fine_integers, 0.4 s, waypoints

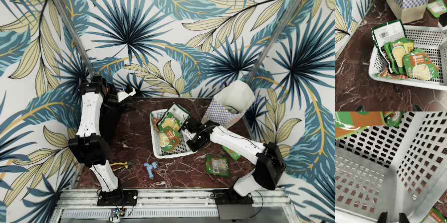R 238 -105 123, 12 6 -99, 57 -82 2, 12. L 393 231 313, 28 -75 -60, -95 -31 -6, 49. Camera -103 64 880, 62 -2 -78, -1 -100 2
23840,-10510,12276,-29666,-9323,-2099,1156,39286,23148,31294,19518,-14667,10342,4950

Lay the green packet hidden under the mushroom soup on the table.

24436,-9583,12908,-29335,-9374,-2696,1003,39281,23148,31302,19530,-14666,10321,4978
